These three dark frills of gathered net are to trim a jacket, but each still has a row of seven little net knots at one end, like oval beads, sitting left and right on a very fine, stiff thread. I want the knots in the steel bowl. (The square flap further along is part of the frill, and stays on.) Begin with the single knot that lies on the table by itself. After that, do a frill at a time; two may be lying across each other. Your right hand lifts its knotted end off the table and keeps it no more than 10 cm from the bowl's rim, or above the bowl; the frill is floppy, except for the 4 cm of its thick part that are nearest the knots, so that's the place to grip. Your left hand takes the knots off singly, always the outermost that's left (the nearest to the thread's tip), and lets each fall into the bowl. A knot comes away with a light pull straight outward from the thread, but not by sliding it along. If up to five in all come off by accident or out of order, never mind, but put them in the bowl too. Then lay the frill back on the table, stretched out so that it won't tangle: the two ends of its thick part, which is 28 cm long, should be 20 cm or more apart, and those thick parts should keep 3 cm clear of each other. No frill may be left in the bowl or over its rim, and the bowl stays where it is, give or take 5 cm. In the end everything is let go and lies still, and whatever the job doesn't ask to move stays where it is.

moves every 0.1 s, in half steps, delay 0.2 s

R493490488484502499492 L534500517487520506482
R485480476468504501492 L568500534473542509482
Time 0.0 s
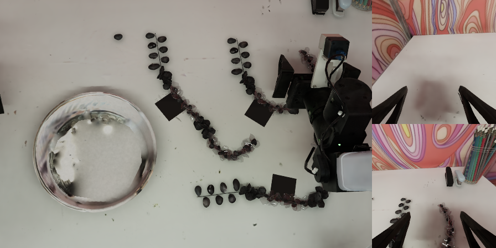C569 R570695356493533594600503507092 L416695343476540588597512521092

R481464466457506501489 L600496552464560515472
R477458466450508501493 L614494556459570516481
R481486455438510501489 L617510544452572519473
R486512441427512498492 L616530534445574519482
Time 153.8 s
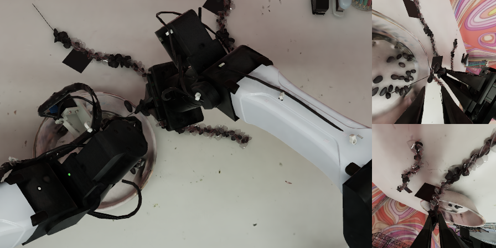C569 R500692328453587515534533412010 L492686318528565571557430542027

L497534515501494506500
L497532515500496504500
L498528511500496504500
L495524508500496504500
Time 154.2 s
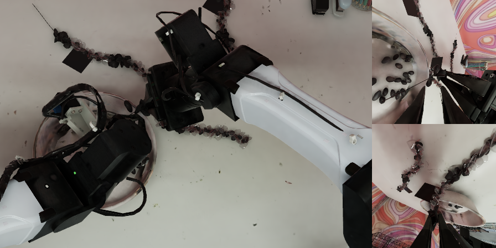C569 R500692328453587515534533412010 L493689320527565571557429542027

L491520506500496504500
L491520506498496506500
L490520505498496506500
L490520505498496506500
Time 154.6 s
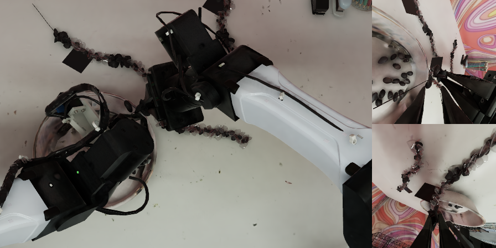C569 R500692328453587515534533412010 L494689320528564571556429542027

L491518503500496504500
L491512503
L493508503
L494504501
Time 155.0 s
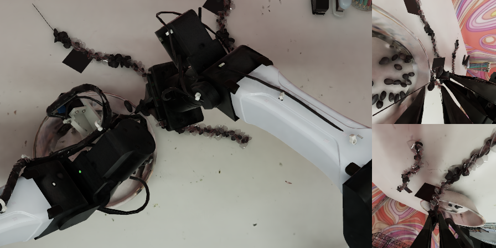C569 R500692328453587515534533412010 L493691320526565571557430543027

hold
hold
hold
hold
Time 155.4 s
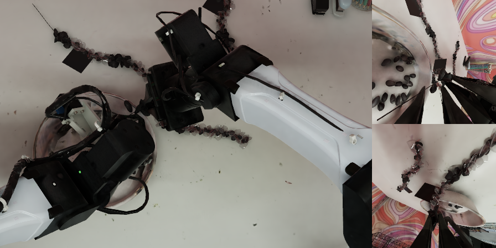C569 R500692328453587515534533412010 L492692321525565572557431544027

hold
L500500500500502500472
L500498500500502500472
L500498500500502500490
L500500500499502502495
L501500498499502502495
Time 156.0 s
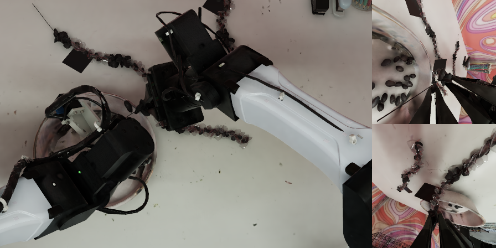C569 R500692328453587515534533412010 L492692321525565572557430543005

L501500498499502502495
L510506488
L517510478
L525516469
L529520462
L523516457
L506510461
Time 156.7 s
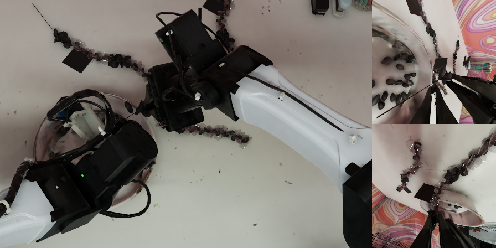C569 R500692327453587514534533412010 L495693318525565571558431543005

L485480464500510504518
L473448464499528509518
L463426488502538508513
L457428508500544512500
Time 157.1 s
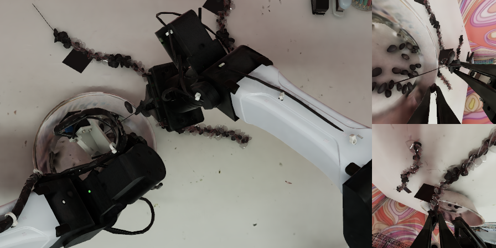C569 R500692328453587514534533412010 L494692313527567570561432541022

L451452521496544517500
L477478528491554521500
L508480536494564517500
L527482525496554509500
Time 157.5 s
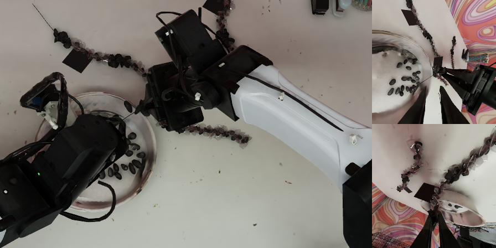C569 R500692328453587515534533412010 L483683318533568565569435533022

L539504513496556509500
L543518504496556509500
L536510507498546506500
L533506512502532501500
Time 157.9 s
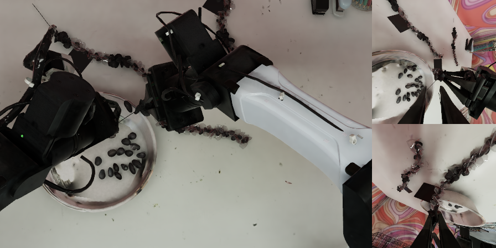C569 R500692328453587515534533412010 L485684323542573554579441518022

L534498510505522496500
L532498516506514494500
L530494519506510494500
L526490522507508493500
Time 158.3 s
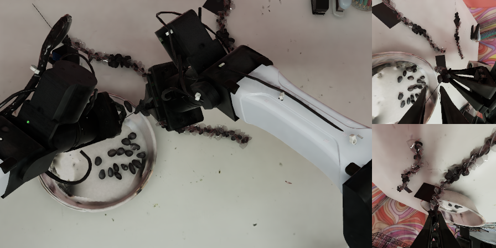C569 R500692328453587515534533412010 L487688324545576547582444511022

L525488523507506493500
L525488523508506491500
L525488523507504493500
L525486521507506493500
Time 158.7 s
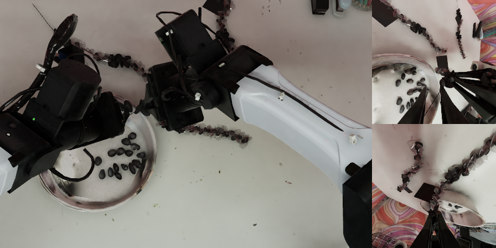C569 R500692328454587516534534412010 L488691326545576547583445510022

L524482518507506493500
R497500498 L524478515508506491500
L523476512508506491500
L523476512507506493500
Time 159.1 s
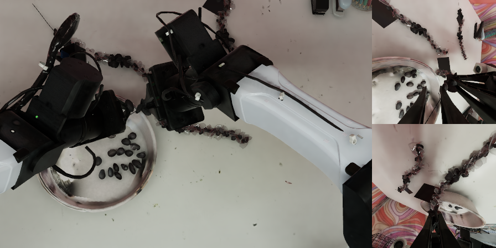C569 R500692328454587516534534412010 L488692327545576547583445510022

L521476511507504493500
L520478510505504492500
R496500495 L517480506505504492500
R496500495 L516480505505504492500
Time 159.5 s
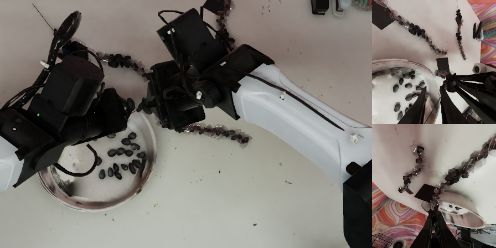C569 R501692329454587516533534412010 L488692327545576547583445510022

R496500495 L516480505504504493500
R496500495 L516480505506502494500
R496500495 L513482506506502494500
R496502495 L511484505506502494500
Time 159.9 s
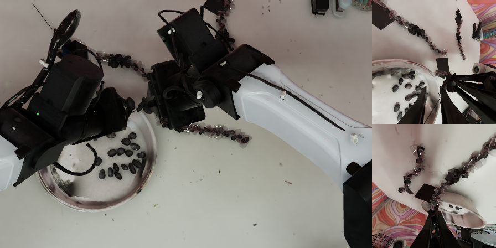C569 R501692329454587517533534412010 L488691328546575547582444510022

R496504495 L511486505506502494500
R496502495 L509486504505502496500
R496502495 L509486504505502496500
R496502495 L509486504505502496500
R496502495 L509486504505502496500
R498502496 L509486504505502496500
R498502496 L509488504505502496500
R498502496 L509488504503502495500
R498502496 L509488504503502495500
R498502496 L509488504503502495500
R496502495 L508488503
R496504495 L508490503
R496504495 L508490503
R496504495 L506490502
